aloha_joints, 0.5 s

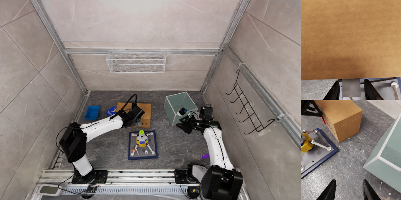R joints -11 64 51 -48 -43 -52, 271 -245 203, 48 60 -64, 78 -62 0, 41. L joints -45 100 74 -39 -22 -37, 328 53 133, 52 -3 -85, -6 -100 0, 37. Camera -131 -48 905, 65 -1 -76, 0 -100 1
[-0.793, 1.738, 1.287, -0.683, -0.376, -0.654, 0.39, -0.196, 1.121, 0.883, -0.831, -0.749, -0.903, 0.44]

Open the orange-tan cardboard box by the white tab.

[-0.795, 1.742, 1.291, -0.688, -0.377, -0.665, 0.30, -0.196, 1.121, 0.883, -0.831, -0.749, -0.903, 0.42]
